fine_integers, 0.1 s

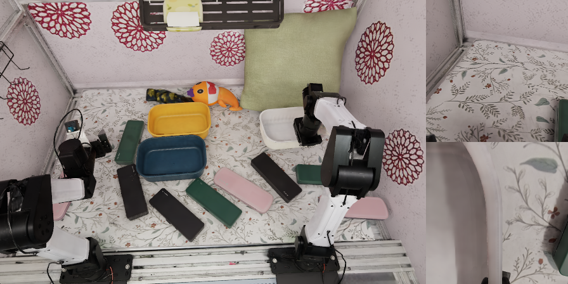R 376 -373 83, 13 -11 -99, -99 -9 -12, 5. L 399 376 127, 94 22 -27, 24 -97 3, 93. Camera -139 -30 838, 57 -2 -82, -4 -100 0
37553,-37279,8323,-22919,21181,-2658,519,39893,37581,12657,-23854,-3164,-18227,9320

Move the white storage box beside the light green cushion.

36974,-37672,8229,-22920,21360,-2689,0,39893,37583,12653,-23854,-3163,-18225,9320
